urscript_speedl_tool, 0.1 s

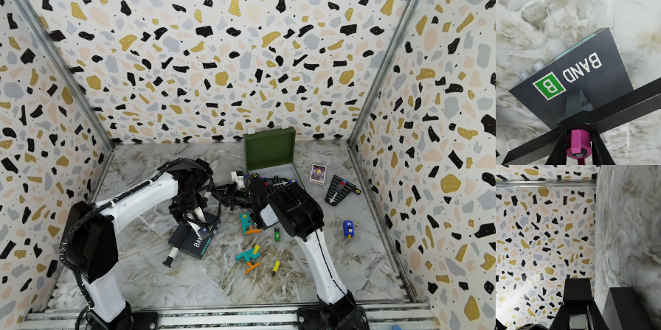R -129 786 528, -96 0 28, 0 100 0, 16. L -188 763 402, -4 100 1, -80 -3 -60, 21. Camera 884, 0 77 64, 100 0 0

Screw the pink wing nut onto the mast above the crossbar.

speedl(in_tool([0.028, -0.002, -0.010, 0.02, 0.20, -0.02]), a=5) # right
rq_move(241) # right
speedl(in_tool([-0.035, 0.016, 0.004, -0.05, -0.12, -0.35]), a=5) # left
rq_move(234) # left
